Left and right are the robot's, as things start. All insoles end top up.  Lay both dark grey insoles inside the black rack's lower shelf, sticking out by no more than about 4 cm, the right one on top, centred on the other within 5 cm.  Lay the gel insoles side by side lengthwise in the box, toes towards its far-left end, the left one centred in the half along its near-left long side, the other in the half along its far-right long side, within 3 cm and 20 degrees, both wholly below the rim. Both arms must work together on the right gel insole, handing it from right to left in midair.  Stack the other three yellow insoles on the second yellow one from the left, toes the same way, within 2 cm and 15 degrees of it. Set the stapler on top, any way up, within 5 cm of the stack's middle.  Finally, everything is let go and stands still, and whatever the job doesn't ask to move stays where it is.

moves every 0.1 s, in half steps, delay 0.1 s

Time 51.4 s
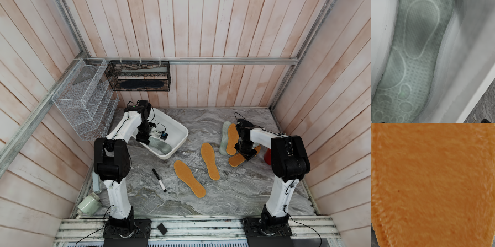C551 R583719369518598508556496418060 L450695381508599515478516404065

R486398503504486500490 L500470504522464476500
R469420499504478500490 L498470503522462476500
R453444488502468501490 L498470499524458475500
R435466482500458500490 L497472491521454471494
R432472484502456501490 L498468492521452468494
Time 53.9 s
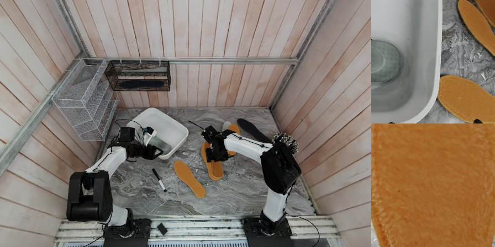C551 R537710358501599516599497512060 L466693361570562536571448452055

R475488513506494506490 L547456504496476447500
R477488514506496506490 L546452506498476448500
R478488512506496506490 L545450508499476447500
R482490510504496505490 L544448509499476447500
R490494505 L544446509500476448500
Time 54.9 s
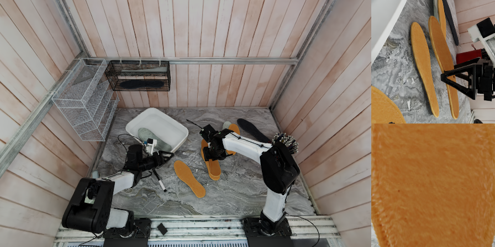C551 R534709360498598518599499515060 L483692354583528548537408490055

L527440517504466450500
L521436519506468454500
L513434520510470459500
L505438522513476468500
L502442518514478471500
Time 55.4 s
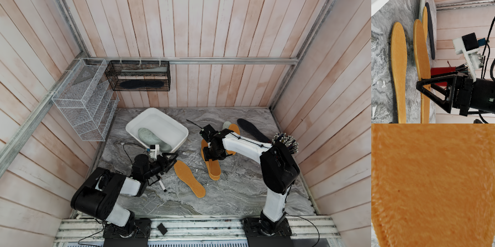C551 R534709360498598518599499515060 L488692353581517557519402503055

L505448515511480472500
L509454508508480472500
L508456505507480471500
L502454508511482476500
L495456511512486482500
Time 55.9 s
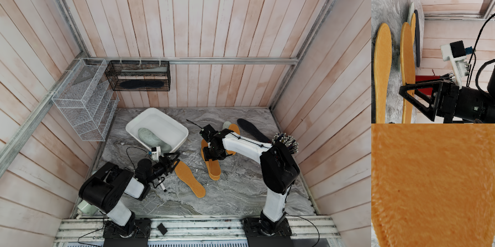C551 R534709360498598518599499515060 L492690353577509563506400508055

L491456513516488486500
L493460510515492491500
L496466507514492493500
L497468505513494494500
L497472505512496493500
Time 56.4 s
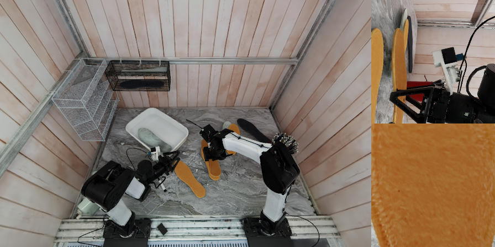C551 R534709360498598518599499515060 L491688354575506566502400506055

L498478503509498497500
L499484502507498497500
L500494500
hold
hold
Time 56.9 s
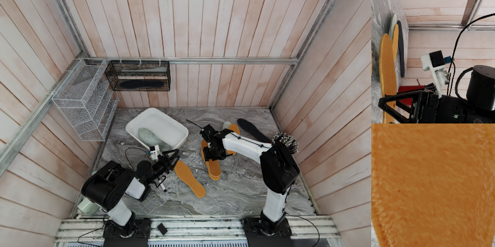C551 R534709360498598518599499515060 L490684355574500568499400501055

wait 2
R500522500
R500544500
R500558500
R502564497
R500552500
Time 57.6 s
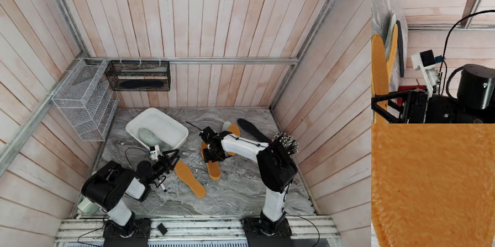C551 R535714360499599517599498515060 L491684355574500567499400501055

R498540503
R497524505505502503490
R498516503
R502510501503502502514
R503510499502502501513
